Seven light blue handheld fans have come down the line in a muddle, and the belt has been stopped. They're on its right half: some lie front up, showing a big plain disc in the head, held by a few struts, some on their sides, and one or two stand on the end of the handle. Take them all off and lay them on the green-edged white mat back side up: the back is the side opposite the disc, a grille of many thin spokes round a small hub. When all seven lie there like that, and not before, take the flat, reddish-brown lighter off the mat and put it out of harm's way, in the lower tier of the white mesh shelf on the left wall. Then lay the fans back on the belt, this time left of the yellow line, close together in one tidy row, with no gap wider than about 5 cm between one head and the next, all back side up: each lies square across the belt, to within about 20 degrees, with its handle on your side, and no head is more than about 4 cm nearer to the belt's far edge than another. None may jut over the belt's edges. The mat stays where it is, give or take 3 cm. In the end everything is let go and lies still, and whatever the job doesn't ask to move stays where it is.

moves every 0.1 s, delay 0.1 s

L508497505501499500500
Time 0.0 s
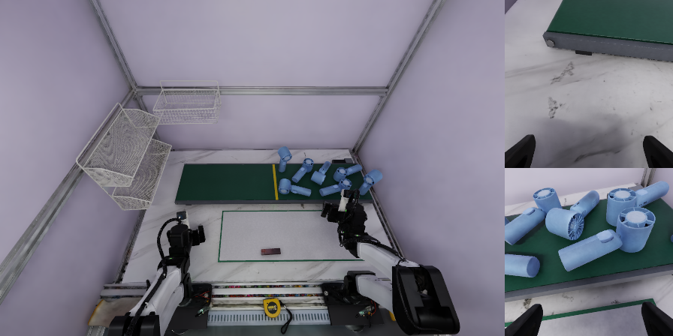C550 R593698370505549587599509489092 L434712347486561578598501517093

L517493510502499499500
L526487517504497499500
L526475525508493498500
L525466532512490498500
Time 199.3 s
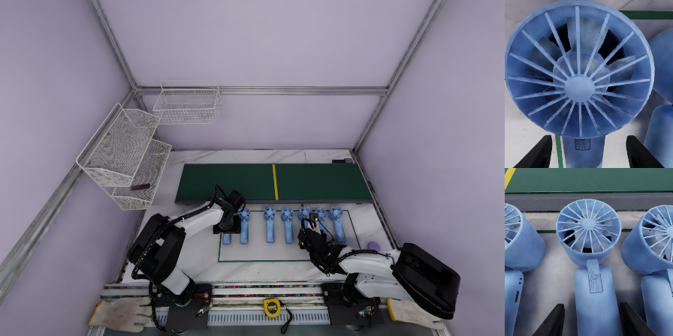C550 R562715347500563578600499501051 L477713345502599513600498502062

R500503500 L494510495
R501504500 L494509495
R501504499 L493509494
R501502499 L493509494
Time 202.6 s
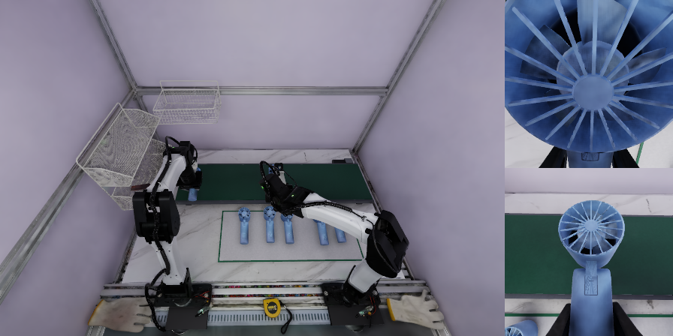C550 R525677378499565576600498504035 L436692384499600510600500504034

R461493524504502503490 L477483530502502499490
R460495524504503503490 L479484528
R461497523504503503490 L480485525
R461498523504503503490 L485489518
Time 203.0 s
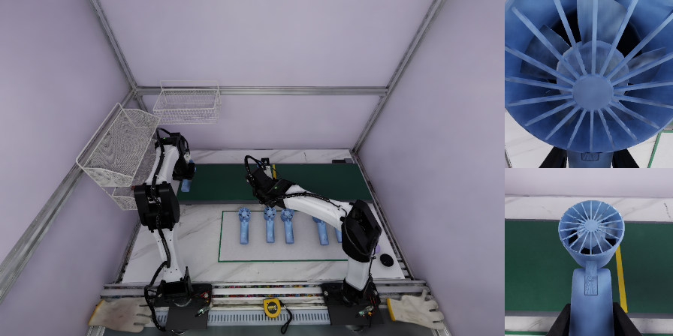C550 R512680386498565576600498504035 L426690394499599510600500503034

R462499522505503503490 L490492512
R463499522505503503490 L494494509
R475494514505503502490 L498492507
R478493513505504502490 L500490507504501500490
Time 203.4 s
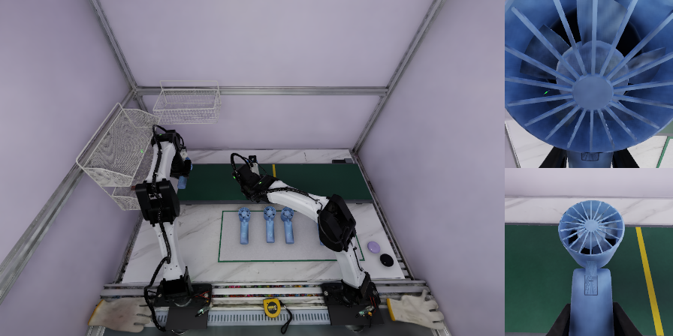C550 R501685393497566575600499505035 L422691398499600508600500502034

R480492511505504502490 L501488505504501500490
R477491514505504503490 L501487505504500500490
R480494511505503502490 L502487505504500500490
R484494508504503501490 L502487505504500499490
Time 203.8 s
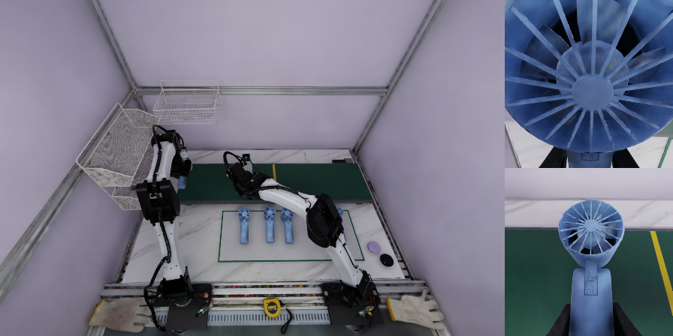C550 R494687397497565576600500504035 L422692398500600508600500502034

R488493506504503501490 L502488505504500500490
R489491505505503502490 L501490504504500500490
R491491504505503502490 L501493502
R491491504505504502490 L501494501
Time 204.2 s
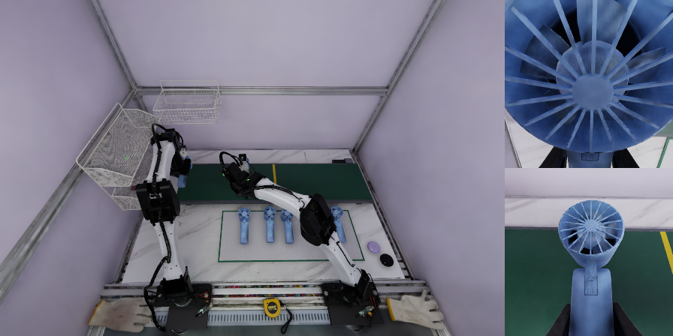C550 R491690399497566575600499505035 L422690399500600510600500502034

R490491505505504502490 L501494501
R490492504505503502490 L501494501
R493491502505503502490 L501495501
R494489501505503502490 L501495500
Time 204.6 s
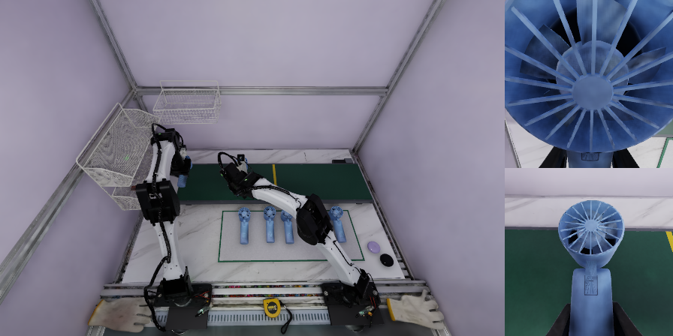C550 R490691401498566575600499504035 L422690399500599511600500502034

R495486501505503502490 L501497499
R495486501505503502490
R495486501505503502490 L501503499
R495486502505503502490 L500504499
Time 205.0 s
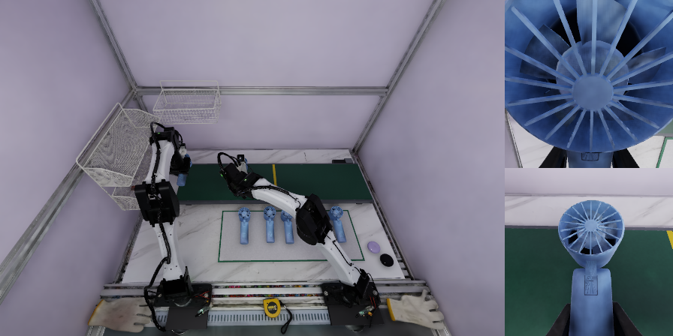C550 R489692401498566575600498504035 L422688400499599513600500502034

R496488501505503502490 L500504499
R498492501503502501490 L500503499
R501497501 L500502500
R501498502
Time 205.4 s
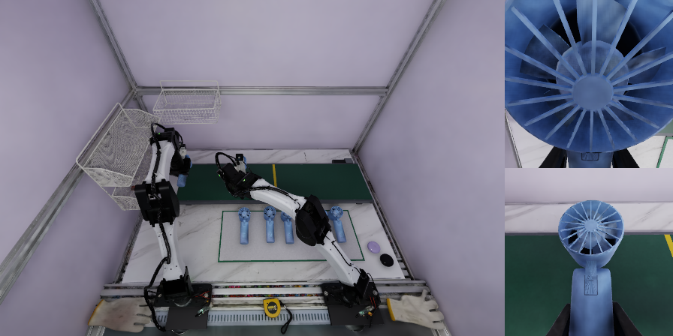C550 R488689401498563578600500502035 L422689399500599512600500501034

hold
hold
hold
R499507502 L500509501
R499516503 L501518502
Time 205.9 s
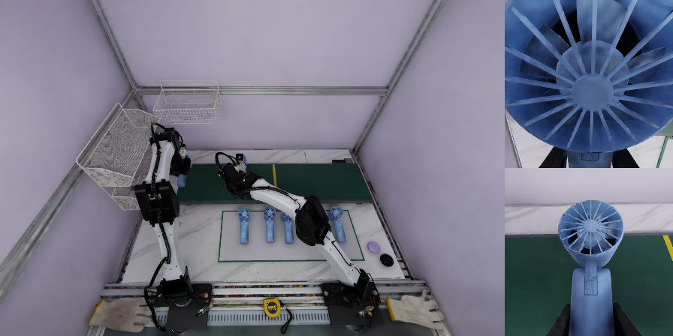C550 R488688401499562578600500502035 L422689399500599512600500501034

R498529504 L501532502
R499542505 L501540502
R499538503 L499527504
R499535503 L498520508504499500490
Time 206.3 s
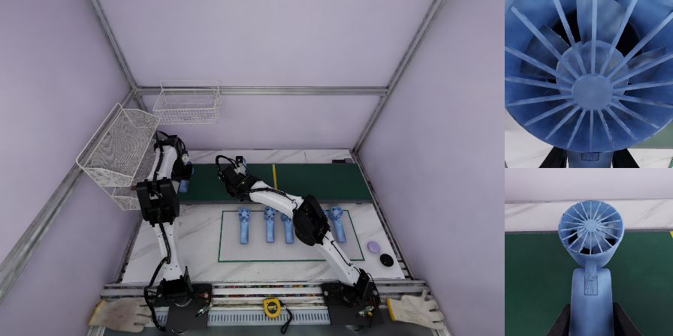C550 R487695401499562578600500502035 L422700397500600507600499501034

R499530505 L498517510505499501490
R499523505 L499518507504499500490
R499522505 L500518503
R501517504 L499511503
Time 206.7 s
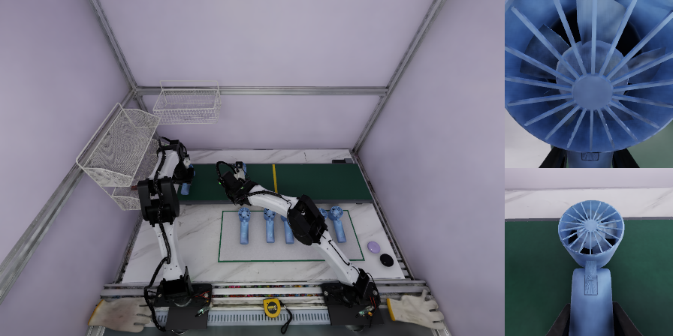C550 R487703402499562578600500502035 L422706399500599510600500501034

R502514503 L500507504
R503510502 L500505502
R503509502 L501504500
R503509501 L501504499
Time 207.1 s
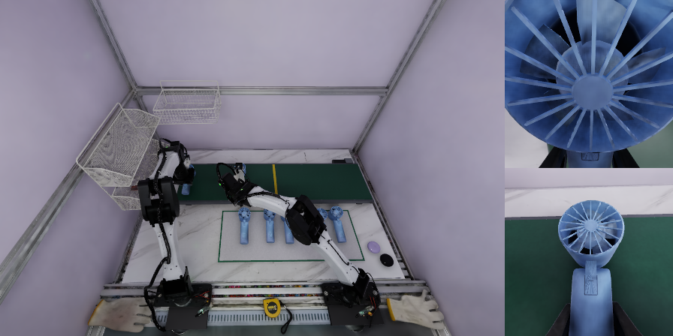C550 R486704402498562579600501502035 L422708400500599512600500501034

R504510501 L501504498
R503508501 L500503498
R501505500 L500503498
R499502499500499501530 L500502498499500500531
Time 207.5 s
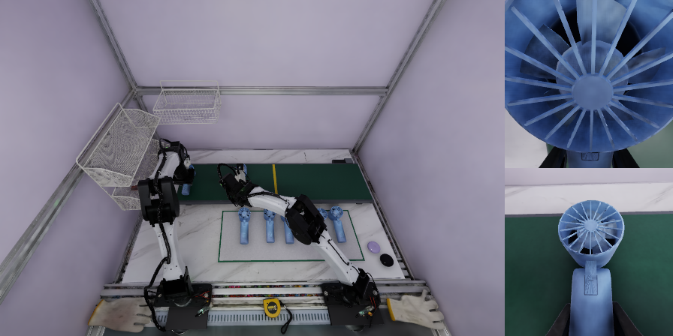C550 R488706403499562579600500501035 L422708400500599512600500502034

R498501498500499501530 L501501498499500500531
R498500496499499500520 L501499498499500500521
R499498494 L500498497
R500487490 L500487496
